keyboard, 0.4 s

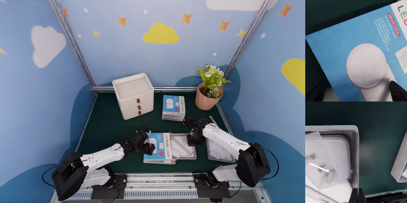R 282 802 318, 13 99 0, 99 -13 -5, 2. L -22 823 320, 45 81 38, 85 -27 -45, 92. Camera 897, 1 76 65, 100 -1 0

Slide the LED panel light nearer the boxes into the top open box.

R> a6 f8 w2 q1 j2 x2
